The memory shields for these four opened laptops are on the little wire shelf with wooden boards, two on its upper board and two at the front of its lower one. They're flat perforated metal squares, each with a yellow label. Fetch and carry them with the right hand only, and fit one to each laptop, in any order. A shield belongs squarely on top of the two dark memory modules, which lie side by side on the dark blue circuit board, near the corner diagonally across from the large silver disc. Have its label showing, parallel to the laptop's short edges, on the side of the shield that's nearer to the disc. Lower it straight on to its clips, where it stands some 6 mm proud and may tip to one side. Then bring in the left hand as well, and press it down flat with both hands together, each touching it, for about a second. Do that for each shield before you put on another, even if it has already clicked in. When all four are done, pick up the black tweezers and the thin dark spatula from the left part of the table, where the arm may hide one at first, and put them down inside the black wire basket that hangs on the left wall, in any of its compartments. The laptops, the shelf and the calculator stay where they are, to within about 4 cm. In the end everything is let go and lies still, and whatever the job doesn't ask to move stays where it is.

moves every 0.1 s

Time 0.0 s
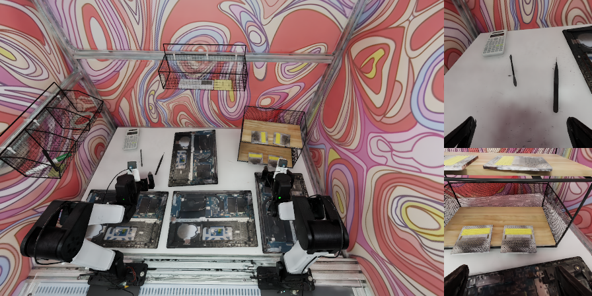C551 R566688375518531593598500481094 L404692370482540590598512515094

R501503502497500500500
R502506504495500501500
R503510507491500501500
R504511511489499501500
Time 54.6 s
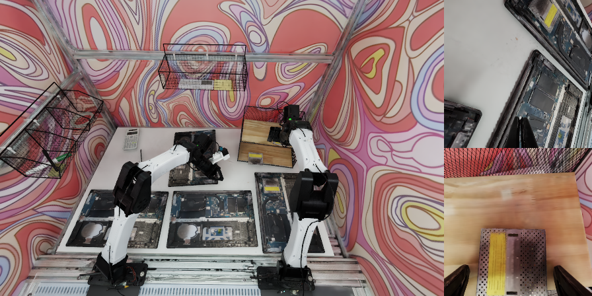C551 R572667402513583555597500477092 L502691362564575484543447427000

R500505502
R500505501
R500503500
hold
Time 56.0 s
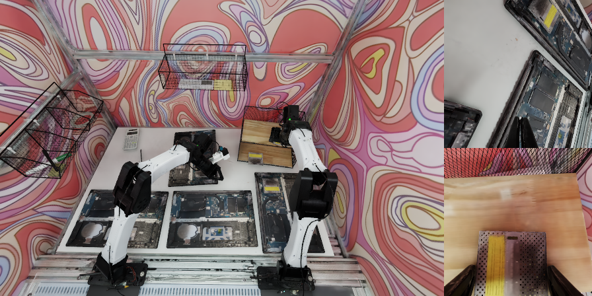C551 R573668403513583555597500477078 L502691362564575484543447427000

R499501499499500500491
R498501499499500500491
R498501499499500500491
R499495498
R500489497
R499480494
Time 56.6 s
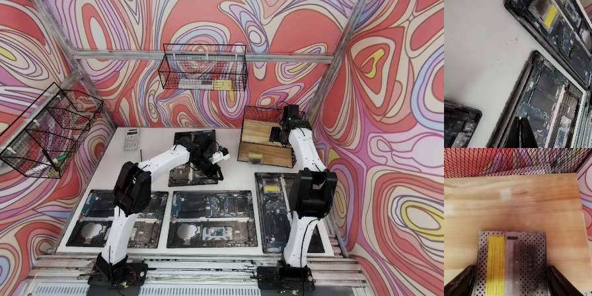C551 R573668403513583553597500477078 L502691362564575484543447427000

R498471491
R495465488
R493463486503499500490
R487467479503498500490
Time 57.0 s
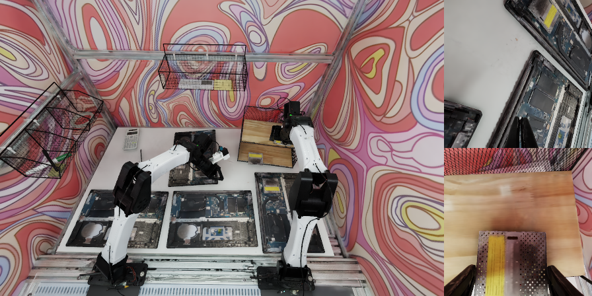C551 R572665400513586550597499477078 L502691362564575484543447427000

R482466472504497500490
R477466465506497500490
R475469462507497500490
R475476464508497500490
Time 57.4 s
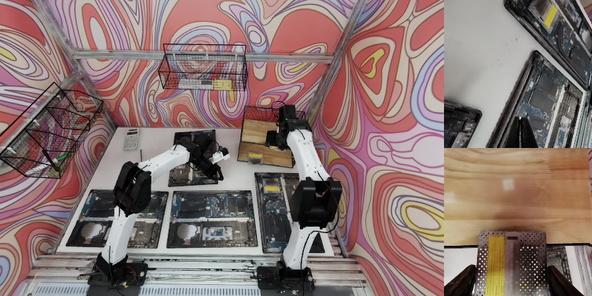C551 R565663391510587548598499482078 L502691362564575484543447427000

R477481469509497500490
R478485472509498500490
R478486474510498500490
R479487476511498500490
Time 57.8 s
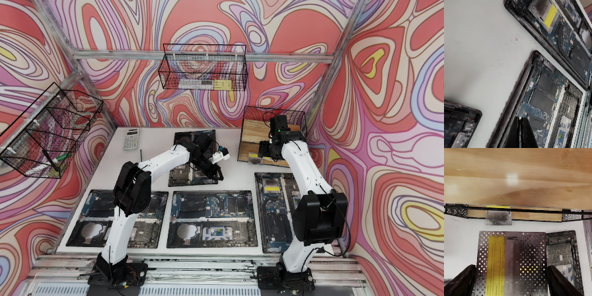C551 R554666378506588547599499488078 L502691362564575484543447427000

R480489478511499500490
R480491479511499500490
R480494479511499500490
R479497478510499501490
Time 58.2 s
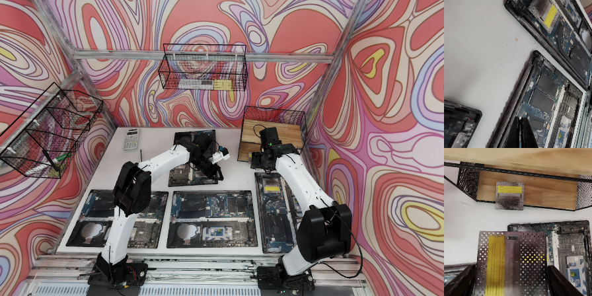C551 R546671368505588547600498493078 L502691362564575484543447427000

R480497479511500501490
R480498481511500502490
R480499482511501502490
R482499484511501502490
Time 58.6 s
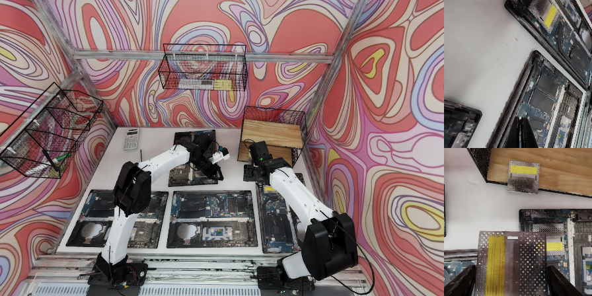C551 R539677360503588547600498496078 L502691362564575484543447427000

R482499485511501502490
R483500486510501502490
R482501485510501503490
R481503485510501503490 L499500497499498500500
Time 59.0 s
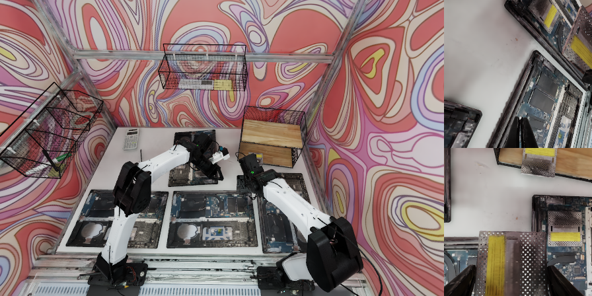C551 R531684351502588548600497500078 L502691362564575484543447427000

R481504484510501503490 L499501495498495500500
R480503485510502503490 L497502490496492500500
R480502485510502504490 L496500485495489500500
R481502486510502504490 L497489485496487498500
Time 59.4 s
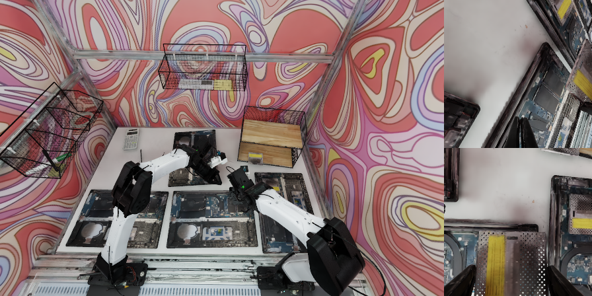C551 R524691342501588548600496504078 L500697359563576483551443436000

R482503487510502504490 L500480488499487496500
R488496495510503505490 L503477493501490495500
R490497499509504505490 L504482493500490496500
R492498501509504505490 L503488491499490497500
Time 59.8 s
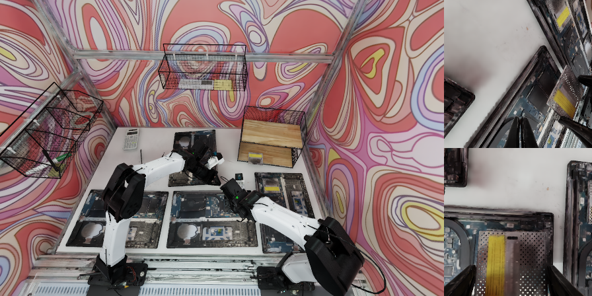C551 R519696338500587549600497505078 L499695357566574489557440444000

R494498501508503504490 L501491490499492497500
R495501501507502503490 L501490491500493497500
R497501504507503503490 L503487495501494497500
R497502505507503503490 L503486495502495497500
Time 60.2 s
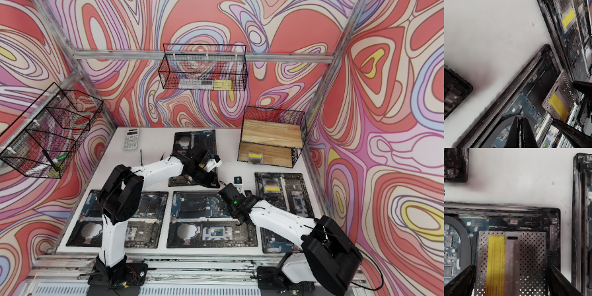C551 R518698336499586550600498505078 L498697355567574490561438451000

R497501505506502502490 L503486495502496497500
R497497506506502503490 L502487494502498498500
R498496506507502503490 L502487495502499498500
R499497506507502503490 L502487496503500498500
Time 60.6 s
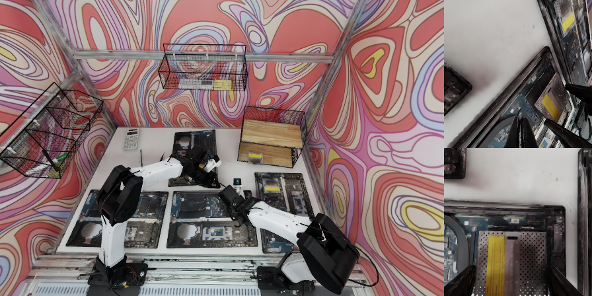C551 R517701336499586551600498504078 L499696355568573492563437453000

R499499506506502502490 L502487495503501498500
R499498506506502502490 L501487495503501498500
R498495506506501502490 L501489496503501499500
R499493506506501502490 L501493498
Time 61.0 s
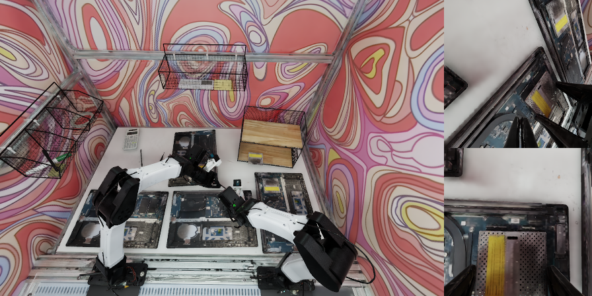C551 R517703336499586551600499504078 L499693354569572494561437452000

R499492505505501502490
R500492505505501502490 L499503499
R500493505505501501490 L499503499
R500493505505501501490 L499502500
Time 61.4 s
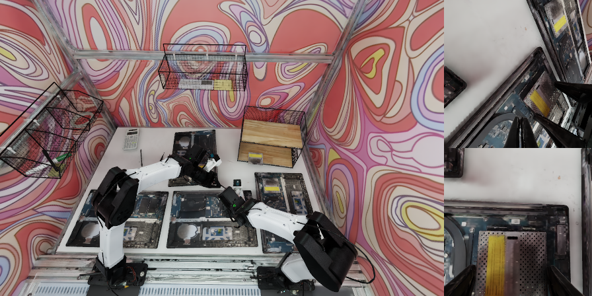C551 R517703337499585552600499504078 L499693353569573494561438451000

R500492504505501501490
R500493503504501501490
R499493502503501502490
R499495502
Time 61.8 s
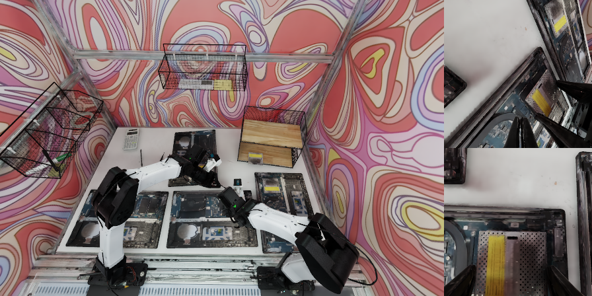C551 R517702337499584555600499503078 L499693353569573494561438451000

R499498501
hold
hold
hold
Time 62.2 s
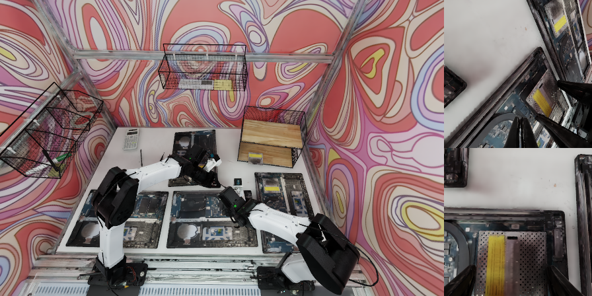C551 R517701338499583555600500502078 L499693353569573494561438451000

R501503499
R501505499500499499490
R500507499
R500508501
R499508501
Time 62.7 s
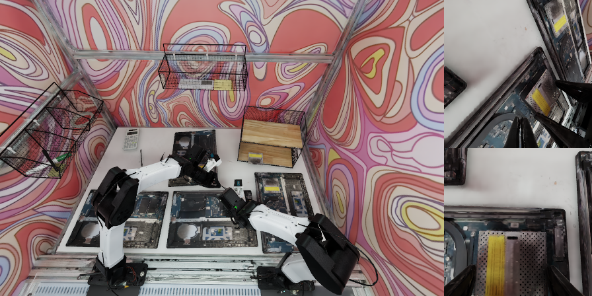C551 R517702337499583556600500502078 L499693353569573494561438451000

R500510501
R500509501
R500509501
R500507501
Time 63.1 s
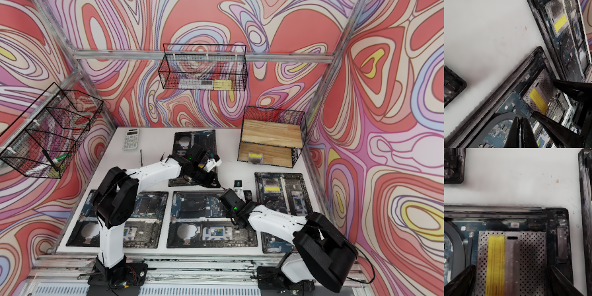C551 R517704338498583556600501502078 L499693353568573494561438451000

R500506500
R500505500
R501505500
R501505500
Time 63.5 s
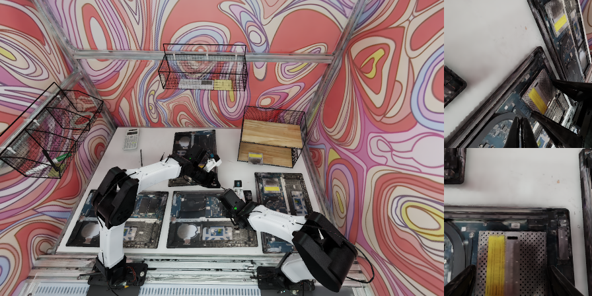C551 R517704338498583556600501502078 L499693353568573494561438451000

R501505500
R501504500
R500502500
hold
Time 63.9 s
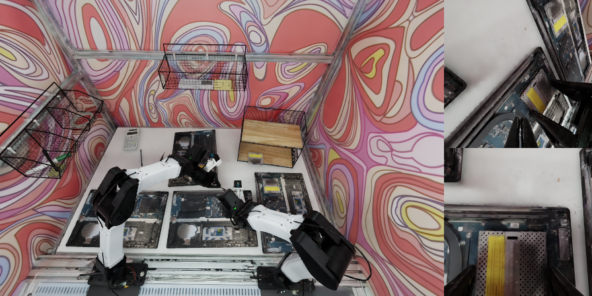C551 R517705338499583556600500502078 L499693353569573494561438451000

hold
R500500499500499500508
hold
R500500499500499500514
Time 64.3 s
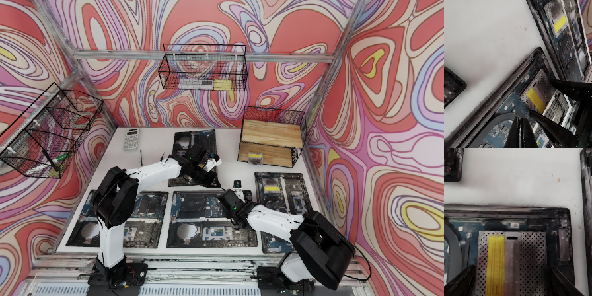C551 R517705338499583556600499503080 L499693353569573494561438451000

hold
R500500499500500500496
R500500499500500500491
R500500500500500501508
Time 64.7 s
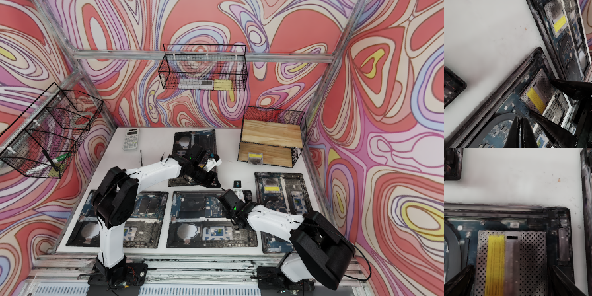C551 R517705338499583556600499503081 L499693353569573494561438451000

R500500500500500501513
R498491501502500503507
R495482503505500505500
R494472505507500508500
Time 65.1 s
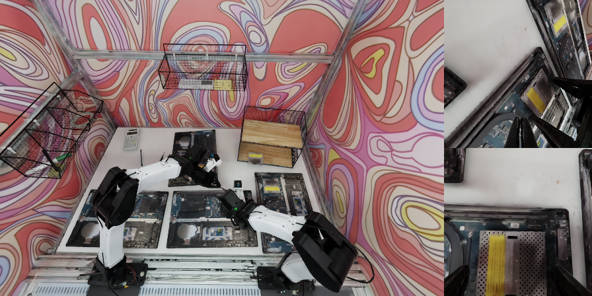C551 R517703338497582558600501503093 L499693353569573494561438451000

R494466505509500510500
R496470503508500509500 L500501500
R499476501506500508500 L501501499
R503487497502501505500 L503501498
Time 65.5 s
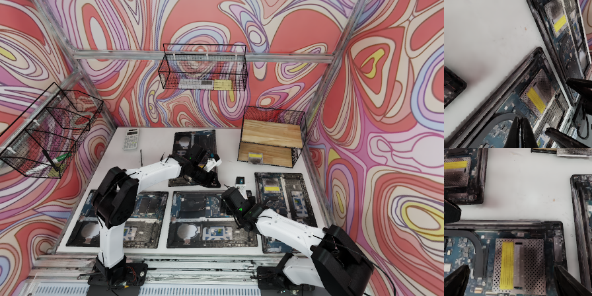C551 R516695339491576564600509504093 L499693353568573494561438451000

R505495495500501503500 L505501497
R506500493498501502460 L509502495
R509504491496501502460 L513503493
R509504491496501502460 L517503492
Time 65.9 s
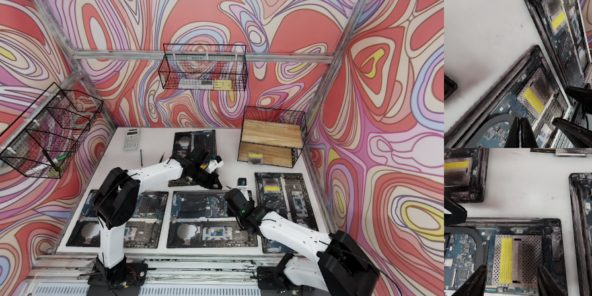C551 R517694337489576564599511504054 L501693352568573493561438450000

R510503492496501502460 L519503491
R509503492496501502460 L519503492
R509503492496501502475 L518504493500497499500
R508503493497501502492 L518504494499496499500
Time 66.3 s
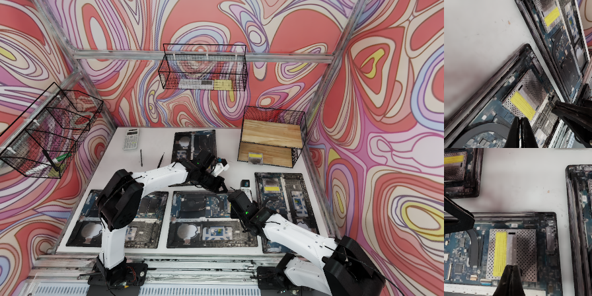C551 R520695335488577563599512504000 L507694348568573492560438449000

R507503494497501501500 L518505493499496499500
R505504496 L516507493499497499500
R503505497 L515509494500497500500
R502509498 L511513496500497500500
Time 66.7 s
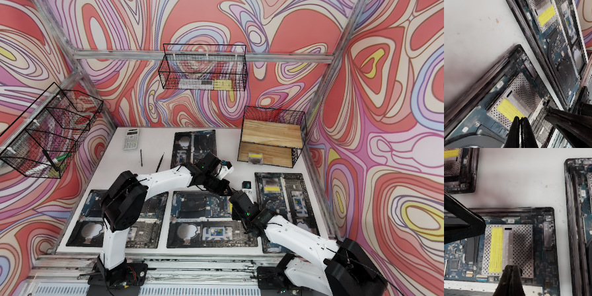C551 R521696334488578561599512503000 L512695345569572492560438450000

R501512499 L508517498500497500500
R500515501 L504521499499497500500
R499516502 L500525500499497500500
R497510504501501503500 L499520499
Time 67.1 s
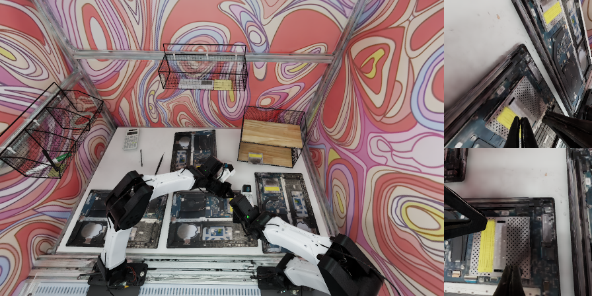C551 R522702332490580559599511503000 L514700344569572493561438451000

R496507505502502504500 L499517499
R496505506502502504500 L500513500
R497504505501502503500 L500511500
R498505504501502503500 L499513499
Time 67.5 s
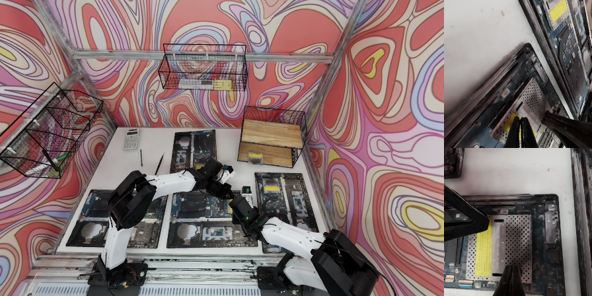C551 R522705333489579560599511503000 L514702345569572494560438450000

R498505503501501503500 L498514498
R499505503501501503500 L498513498
R499505502 L497513498
R500507501 L496516497
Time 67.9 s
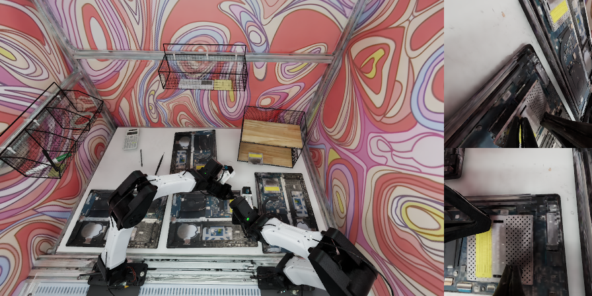C551 R521706333488578561599513503000 L515703345570571494560437450000

R501508499 L495518496498498502500
R502510498 L494520496498498502500
R502509498 L494519495497498502500
R502509498 L493519495497498503500
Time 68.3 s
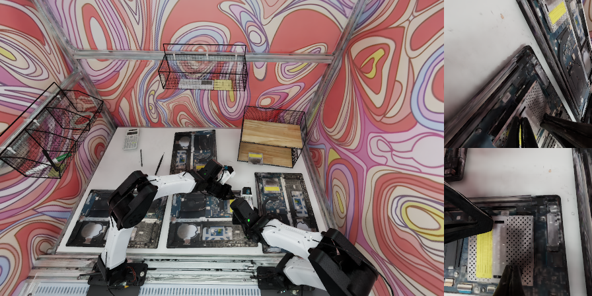C551 R521706333487577562599514503000 L515703345571570495559437449000

R502509498 L493519495497498503500
R502509497 L493519495497498504500
R502509497497501500500 L493519495497498504500
R502509497497501500500 L493519495496498504500
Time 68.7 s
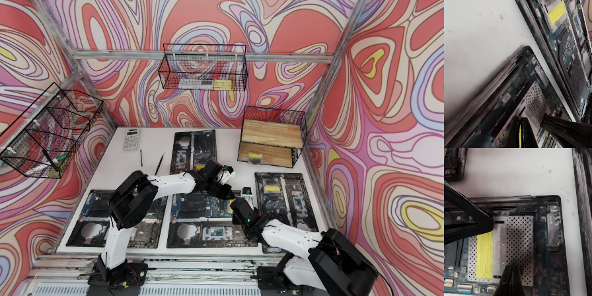C551 R521706333487577563599514503000 L515704345572570495558437449000

R502509497497501499500 L493518495496498504500
R502509497497501499500 L492518495496498504500
R502510497497501499500 L492517495496499505500
R502510497497501500500 L492517495496499505500
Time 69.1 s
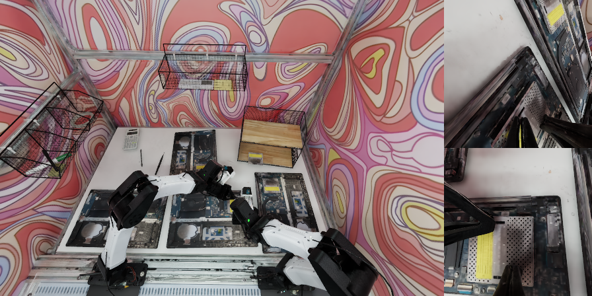C551 R521706333487577563599514503000 L516704345573569495557436449000

R502510497497501500500 L492517495496499505500
R502510497497501500500 L492517495496499505500
R502510497497501500500 L492517495496499506500
R502510497497501500500 L492517495496499506500
R502510497497501500500 L492517495497499506500
R502510497497501500500 L492517495497499506500
R502510497497501499500 L492517495496499506500
R502510497497501499500 L492517495496499506500
R502510497497501500500 L492517495497499506500
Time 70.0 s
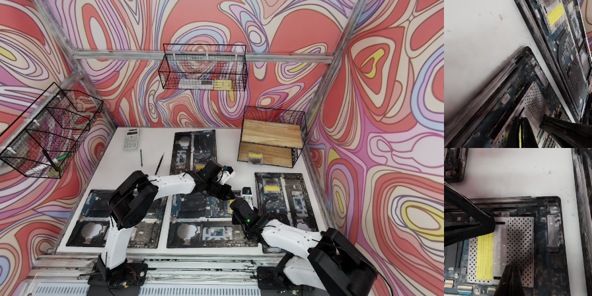C551 R521706334487577563599514503000 L516704345573568495557436449000

R502510496496501500500 L492517495497499506500
R502510496496501500500 L492517495497499506500
R503510496496501500500 L492517495496499506500
R503511496496501500500 L491518495496499506500
R503512495496501500500 L491519494497499506500
R503512495496501500500 L491519494497499506500
R504513494496501500500 L490520494496499506500
R504514494496501500500 L490521494496499506500
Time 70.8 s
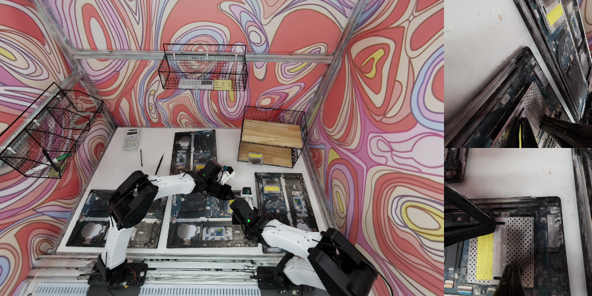C551 R521706334487576563599514503000 L516704345573568495557435449000

R504514494496501500500 L490521494496499506500
R504514494496501499500 L490521494496499506500
R504513494496501499500 L490521494496499507500
R504513494495501499500 L490521494496499507500
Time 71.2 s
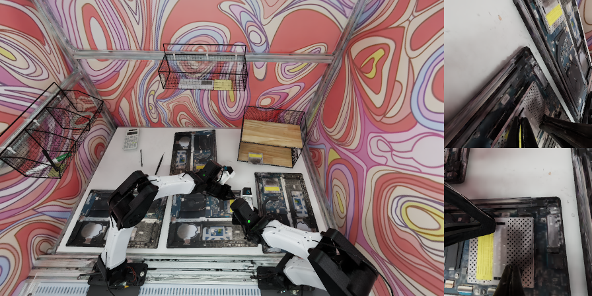C551 R521706334487576564599514504000 L516704345574568495556435449000

R504513494495501499500 L490521494496499507500
R504514494495501499500 L490521494496499507500
R504513494495501499500 L490520494496499507500
R504513494495501499500 L490520495496498507500
R504513494495501499500 L490521494496499507500
R504513494495501499500 L490521494496499507500
R504513494495501499500 L490521494496499507500
R504513494495501499500 L490520494496499507500
R504514494495501499500 L490520494496499507500
R500500500500500500500 L500500500500500500500
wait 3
R501502499 L499502500
R501503499 L499503500
R501504498 L498505499
R502505498 L498506499
R502506497 L497507499
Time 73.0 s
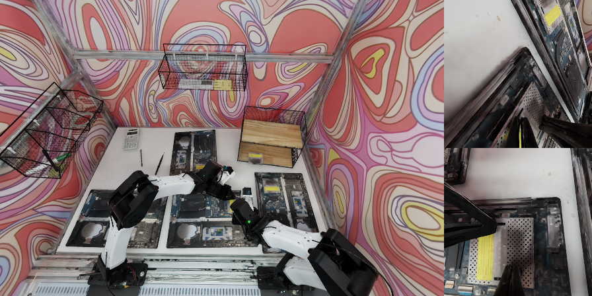C551 R521706334486575565599515504000 L516704345574567495555435449000

R503507497 L496508499
R503507496 L496508499
R503508496 L496508498
R503508496 L496508498
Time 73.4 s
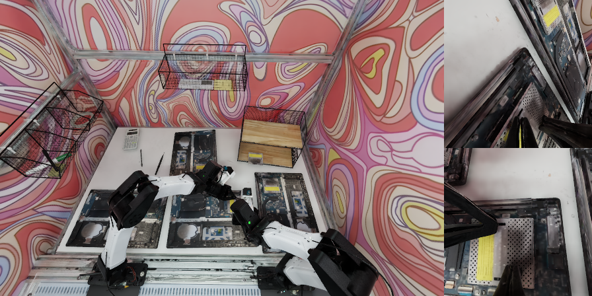C551 R521706334486574566599515504000 L516704345575566495555434448000

R503508496 L496508498
R503508495 L496508498
R503508495 L496507498
R503508495497500499500 L496508498499500503500
R503508495497500499500 L496507498
R503508495497500499500 L496507498
R503508495497500499500 L496507498
R503508495497500499500 L497507498
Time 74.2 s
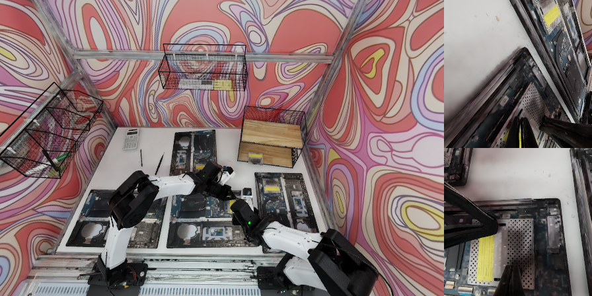C551 R521706334486574566599515504000 L516705345574567495555435448000

R503508495497500499500 L497506498
R503508495497500499500 L498500499
R503508495497500498500 L499498500
R503508495496500498500 L499498500
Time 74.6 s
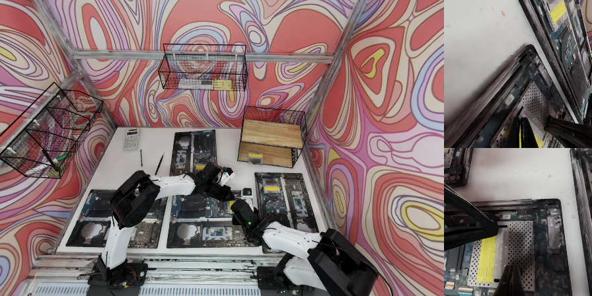C551 R521706334486573566599516504000 L515706345574567495556435449000

R503508495496500498500 L499498500
R503508495496500498500 L499498500
R503508495496500498500 L499498500
R503508495496500498500 L499498500
R503508495496500498500 L499498500
R503508495496500498500 L499498500
R503508495496500498500 L499498500
R503508495496500498500 L499499500
R503508495496500498500 L499500500
R503508495496500498500 L498501499
R503508495496500498500 L497503499
R503508495496500498500 L497504499
R503508495496500498500 L497505499
R503508495496500498500 L497505499
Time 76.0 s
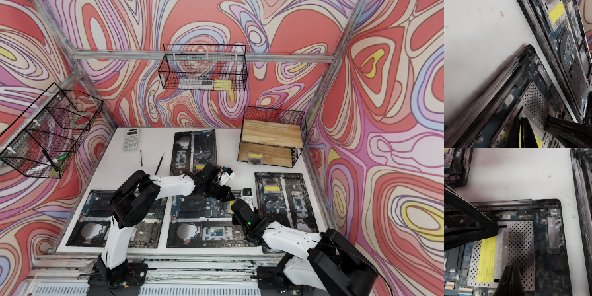C551 R521706334486573566599516504000 L515706345575566495555434449000

R503508495496500498500 L497505499
R503508495496500498500 L496505499
R503508495496500498500 L496505499
R503508495496500498500 L496505499
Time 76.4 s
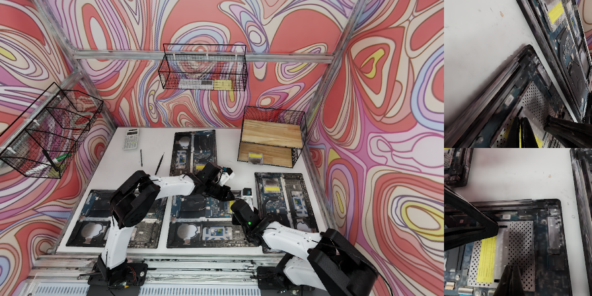C551 R521706334486573566599516504000 L515706345575566495554434448000

R503508495496500498500 L496505499
R503508494496500498500 L496505499
R503508495496500498500 L496505499
R503508495496500498500 L496505499
R503508494496500498500 L496505499
R503508494496500498500 L496505499
R503508494496500498500 L496505499
R504508495496500498500 L496505499
R503500495495500498500 L496496499500499503500
R503491496495500498500 L496488499499499505500
R502482497494500498500 L496478498498498506500
R502473499494501498500 L495469498498498507500
